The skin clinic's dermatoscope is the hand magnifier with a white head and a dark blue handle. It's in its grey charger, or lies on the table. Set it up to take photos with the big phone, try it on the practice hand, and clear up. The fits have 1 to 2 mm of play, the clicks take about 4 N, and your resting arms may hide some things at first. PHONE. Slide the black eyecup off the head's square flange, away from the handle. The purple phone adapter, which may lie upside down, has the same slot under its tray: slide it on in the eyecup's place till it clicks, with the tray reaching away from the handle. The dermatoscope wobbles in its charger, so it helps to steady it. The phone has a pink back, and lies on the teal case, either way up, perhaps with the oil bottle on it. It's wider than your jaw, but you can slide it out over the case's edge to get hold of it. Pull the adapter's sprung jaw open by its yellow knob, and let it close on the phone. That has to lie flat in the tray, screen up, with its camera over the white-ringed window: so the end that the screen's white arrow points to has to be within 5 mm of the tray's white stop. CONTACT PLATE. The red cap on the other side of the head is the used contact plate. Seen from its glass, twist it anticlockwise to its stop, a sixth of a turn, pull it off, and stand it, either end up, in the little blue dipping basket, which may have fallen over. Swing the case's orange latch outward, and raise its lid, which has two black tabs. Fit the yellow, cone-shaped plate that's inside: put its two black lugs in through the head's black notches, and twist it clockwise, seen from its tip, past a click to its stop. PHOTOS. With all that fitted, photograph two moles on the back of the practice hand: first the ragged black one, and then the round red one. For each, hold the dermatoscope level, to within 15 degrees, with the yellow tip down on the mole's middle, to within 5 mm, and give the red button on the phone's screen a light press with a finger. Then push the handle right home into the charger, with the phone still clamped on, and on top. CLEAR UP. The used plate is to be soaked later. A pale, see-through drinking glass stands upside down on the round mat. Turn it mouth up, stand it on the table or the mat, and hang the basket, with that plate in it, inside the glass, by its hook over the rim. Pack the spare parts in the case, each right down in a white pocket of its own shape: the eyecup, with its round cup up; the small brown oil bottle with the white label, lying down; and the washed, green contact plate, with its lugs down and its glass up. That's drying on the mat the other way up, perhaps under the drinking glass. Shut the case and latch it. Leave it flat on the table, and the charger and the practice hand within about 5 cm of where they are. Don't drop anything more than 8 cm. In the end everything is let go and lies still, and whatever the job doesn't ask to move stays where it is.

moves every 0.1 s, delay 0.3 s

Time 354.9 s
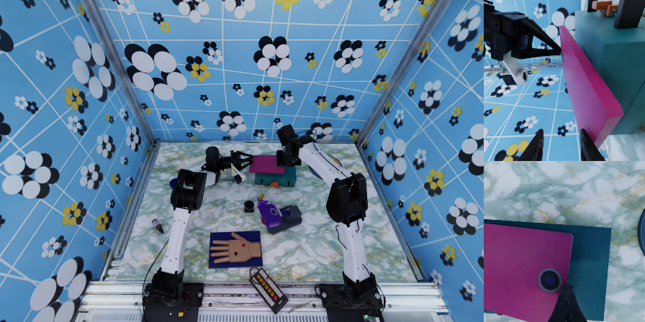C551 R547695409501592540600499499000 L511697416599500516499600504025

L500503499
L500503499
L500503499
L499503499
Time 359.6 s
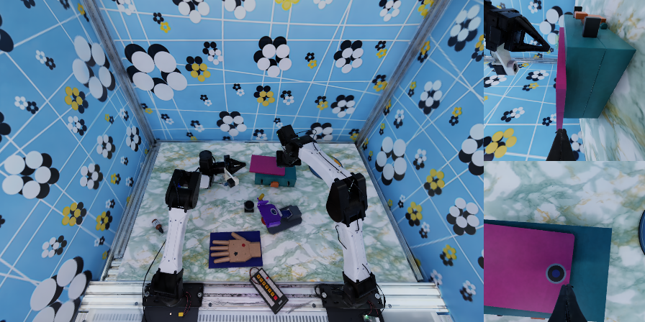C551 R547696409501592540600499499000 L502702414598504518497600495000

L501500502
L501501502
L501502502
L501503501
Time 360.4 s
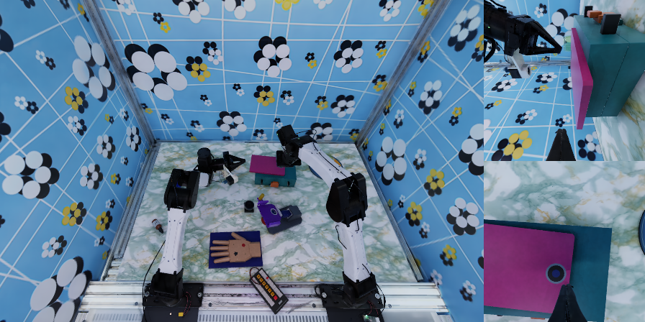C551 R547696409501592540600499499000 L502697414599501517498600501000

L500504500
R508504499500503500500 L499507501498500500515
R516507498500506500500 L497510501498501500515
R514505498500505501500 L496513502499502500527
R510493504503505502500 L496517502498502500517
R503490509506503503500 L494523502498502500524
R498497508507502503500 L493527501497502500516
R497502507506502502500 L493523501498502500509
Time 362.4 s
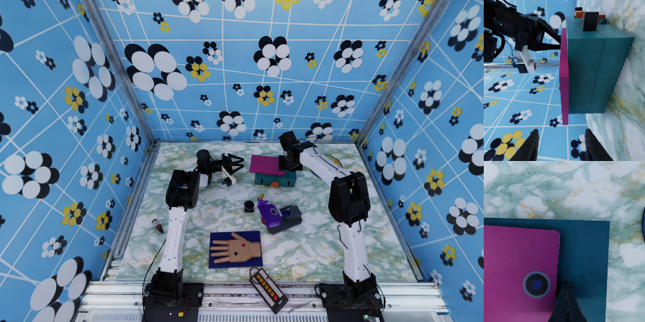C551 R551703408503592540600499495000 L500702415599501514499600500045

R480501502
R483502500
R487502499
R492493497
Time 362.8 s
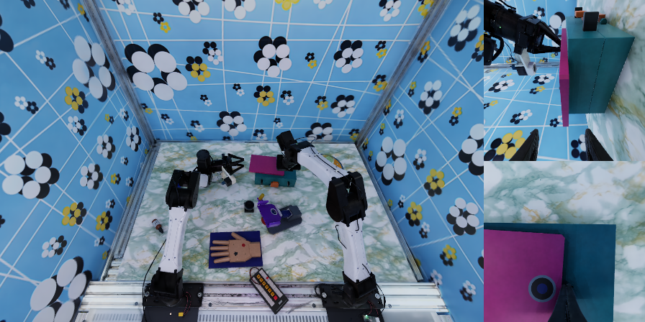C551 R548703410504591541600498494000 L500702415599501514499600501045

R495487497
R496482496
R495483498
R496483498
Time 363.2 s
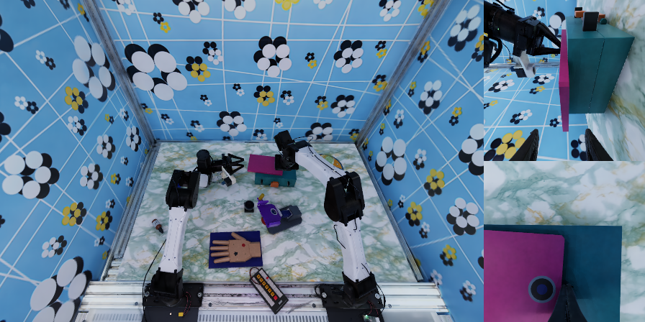C551 R547703410505591540600498493000 L500702415599501514499600501045

R497482499
R497481499
R498480500
R499481499
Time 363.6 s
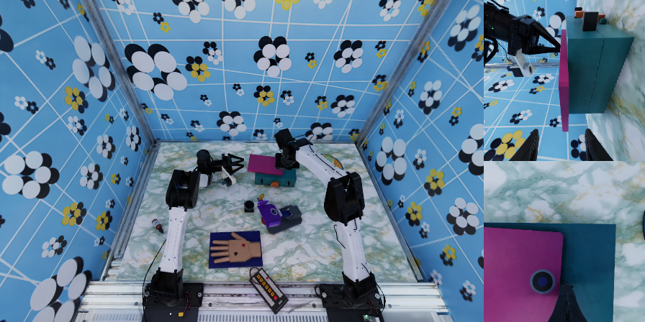C551 R547701409505592539600497493000 L500702415599501514499600500045

R500480500
R499480500
R498481501502499502500
R497483501502499502500
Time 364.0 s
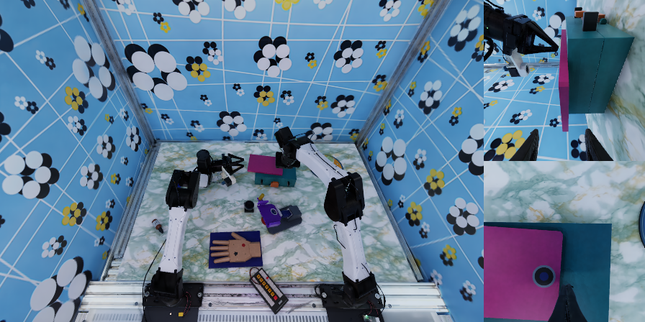C551 R547699409505592538600497493000 L500702415599501514499600500045

R497485500
R497485501502499502500
R497485501502499502500
R498485502502499502500
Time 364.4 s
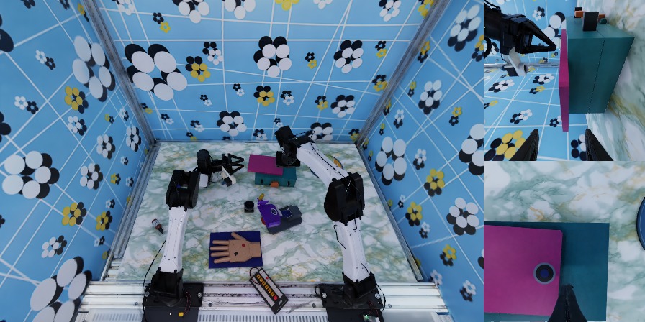C551 R547697408505592538600497493000 L500702415599501514499600501045

R498487502502499502500
R498490501
R499494499
R500495499
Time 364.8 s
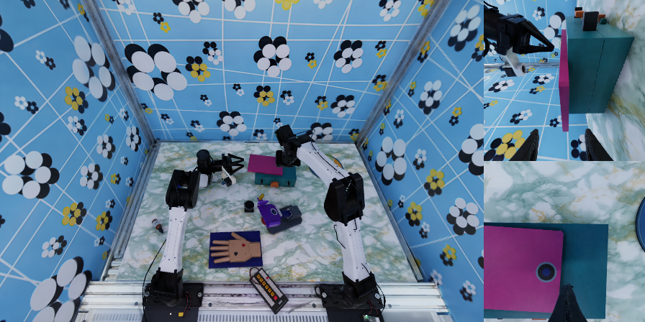C551 R547696409505592539600498494000 L500702415599501514499600501045

R500495500
R500495500
R500495500
R500495500
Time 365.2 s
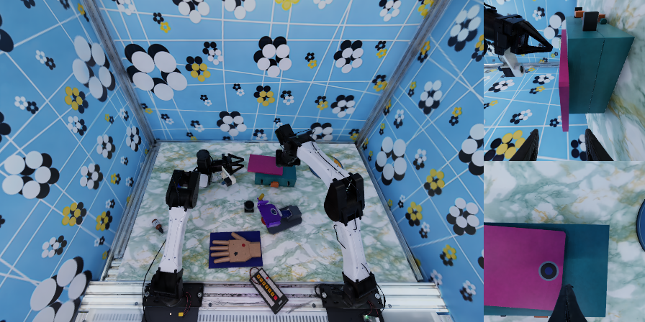C551 R547695409504592539600498494000 L500702415599501514499600501045

R500495500
R500497500
hold
hold
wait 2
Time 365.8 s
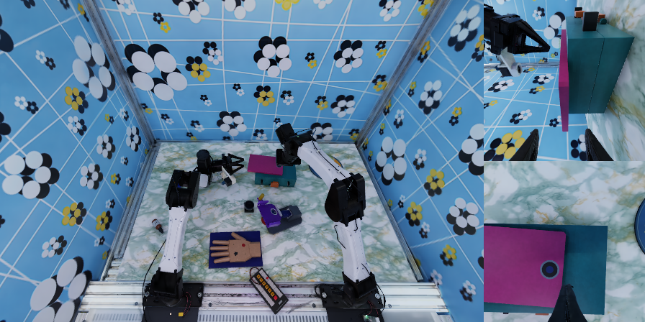C551 R547693409503592540600499494000 L500702415599501514499600500045

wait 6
L506501500499501501500
L512502500498502501500
L517502500
L521503500
L522504499
L519503502
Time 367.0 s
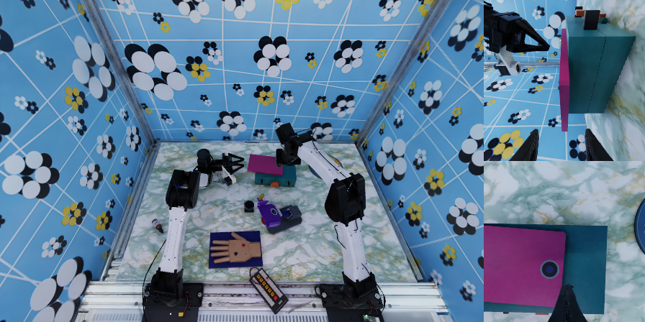C551 R547693409503592540600499494000 L501702416599502513499600499045

L514502504
L508500505
L506501504
L507501504
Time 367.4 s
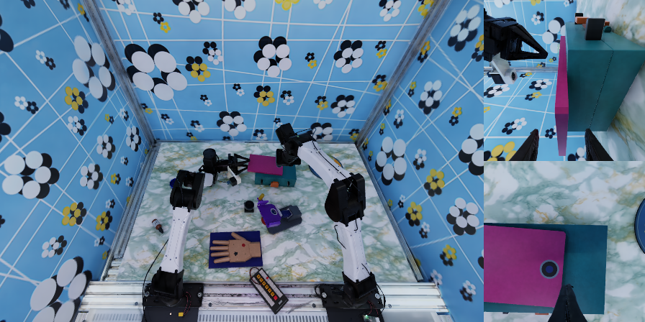C551 R547694408503592540600499494000 L507703415599502510498600497045

L510501504
L512500503
L510500502
L506500502
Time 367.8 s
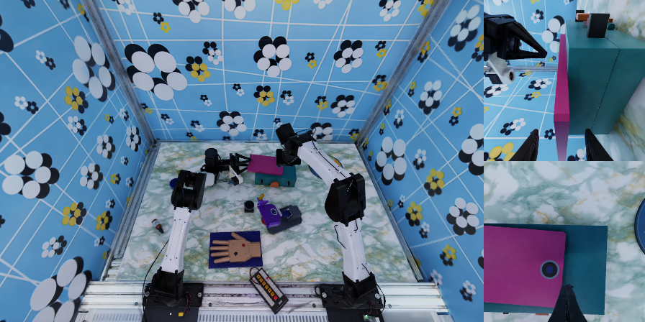C551 R547694409503592540600499494000 L509703415599502511498600497045

L502500503
L501500503
L501500503
L501500502
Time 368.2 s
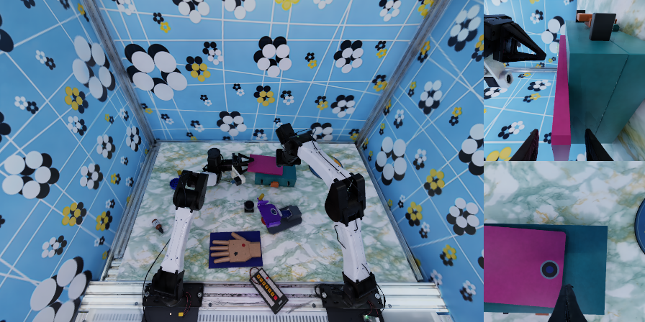C551 R547694409503592540600499494000 L512703415599502510498600497045

hold
hold
hold
hold
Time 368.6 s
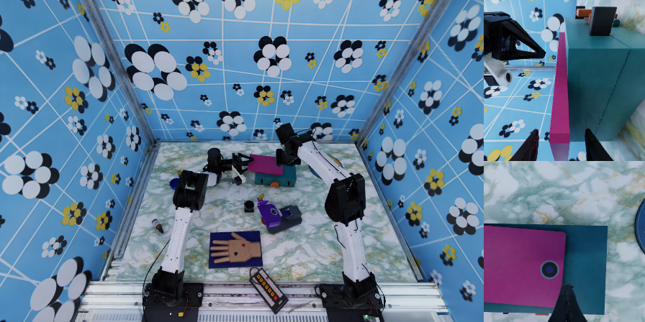C551 R547694409503592540600499494000 L512703416599502512498600498045

hold
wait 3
L500500500500501500480
L501500500500501500480
L501500500500501500471
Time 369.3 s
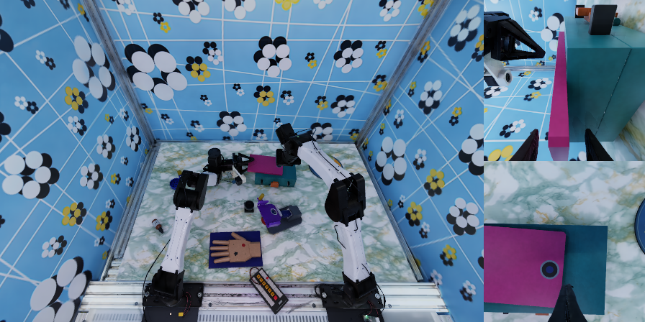C551 R547694409503592540600499494000 L512703416599502512498600499045

L501501499499501500481
L501501499499500500491
hold
hold
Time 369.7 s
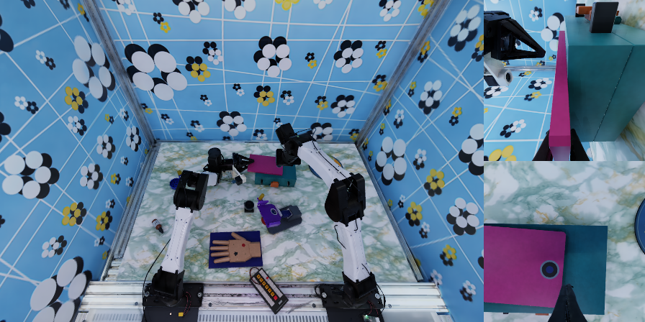C551 R547694409503592540600499494000 L512703416599502512498600499013

hold
L501501499499500500491
L501501499500500500491
L501501499500500500492
hold
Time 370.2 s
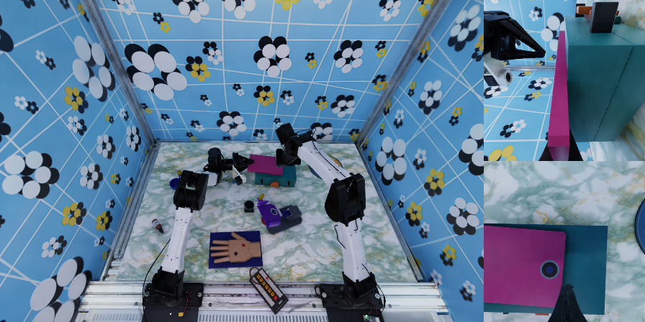C551 R547694409503592540600499494000 L512703416599502512498600499009

hold
hold
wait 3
L498501500
L497501501
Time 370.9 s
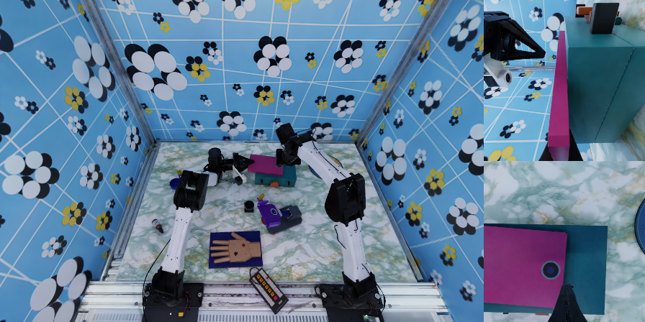C551 R547694409503592540600499494000 L513703416599502512498600499009

L497501501
L498501501
L498501500
L498501500
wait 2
R511491495 L499493500
R523483490 L500486499
R527477489 L500483499
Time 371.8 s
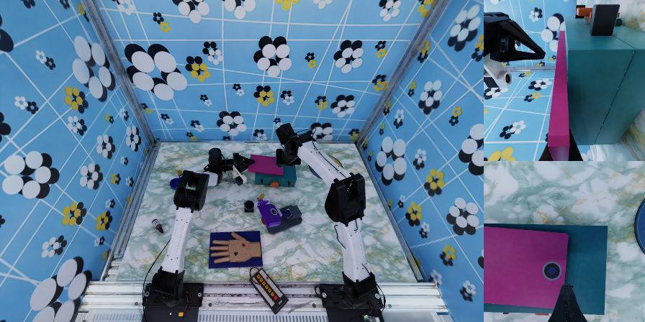C551 R547694409503592540600499494000 L513703416599502512498600499009

R520472494503500502500 L500474499
R508475497503499502500 L500466499
R500486496 L489456497494500500492
R496494496 L479448495489499500492
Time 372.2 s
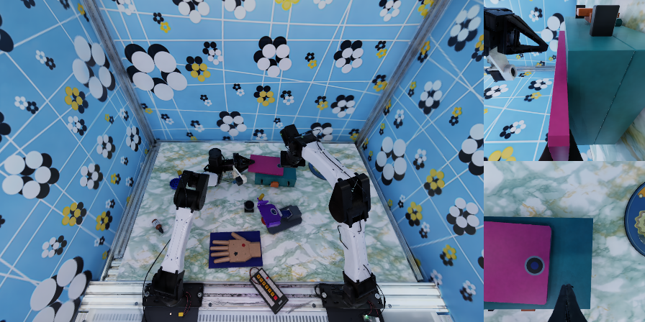C551 R553693406505592538600497493000 L513703416599502512498600499009

R496494496 L473442494488499499492
R496494496 L467436494487499499492
R497494496 L466435491486499499492
R497494498 L471442487487500499492
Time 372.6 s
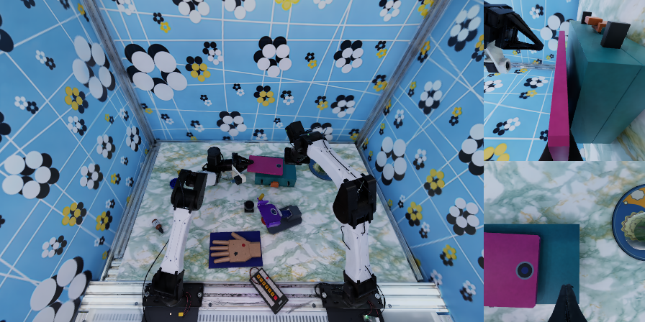C551 R555690407505592540600498492000 L510700414599505513497599487009

R498493499 L473444482485501498492
R498493500 L474446478483501498492
R498493501 L477452479485501499492
R498493501 L477449476484500499492
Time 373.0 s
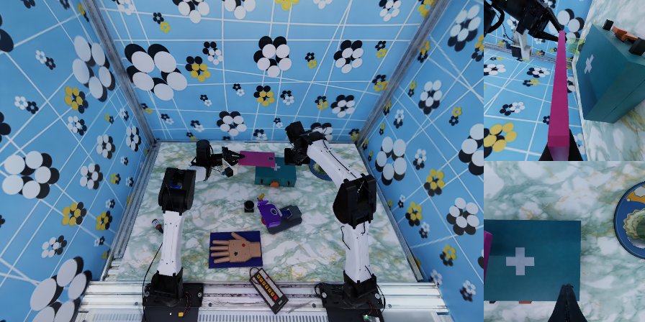C551 R555690406504592538600498493000 L500689413598507517498596471009

R499496501 L476448473483500498492
L481456473485501498492
R490507491498501501524 L481456472484501498492
R480514482495501501524 L482459469483501498492
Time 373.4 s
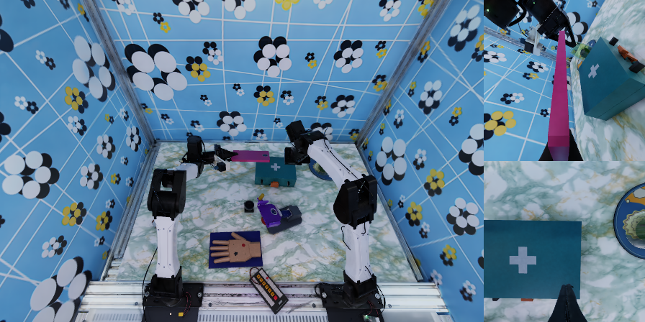C551 R555689406504592539600499494000 L493682409598510518499590456009

R477517479494502501517 L485463469484501498492
R474522474493503500521 L485461466483501497492
R477526471491504500520 L485460464482501497492
R483525474491505500511 L488464465484501497492
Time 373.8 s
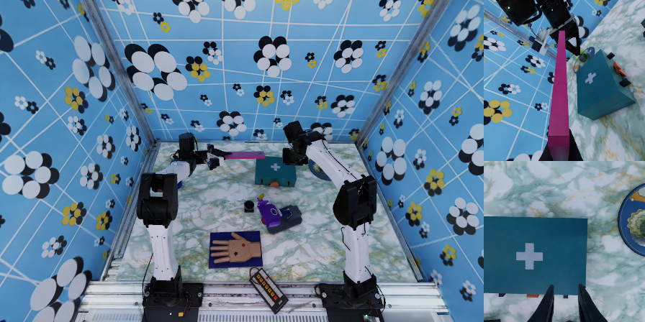C551 R552688405503592539600499494024 L487674403597513520501580440009

R482524473491505500500 L488464463484501496492
R480526472491505500500 L489466460483501496492
R483527473491505499500 L491468464484501496492
R491523480492504499500 L491467461482500495492
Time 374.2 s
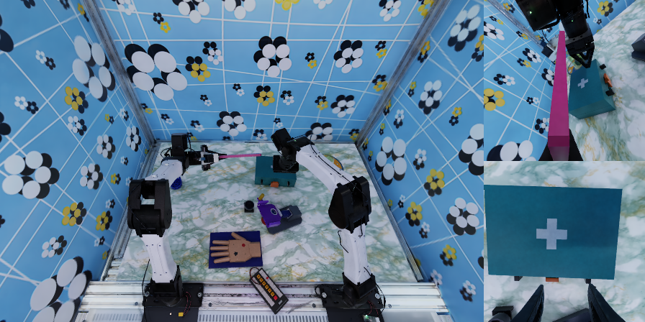C551 R541692396501594533600500495044 L481668396596518521504566425009

R499518489494504499500 L491466456480500495492
R506517494495505498500 L491467452476499495492
R508516495495504498500 L491467451475498495492
R508516495495503497500 L493469451475497495492
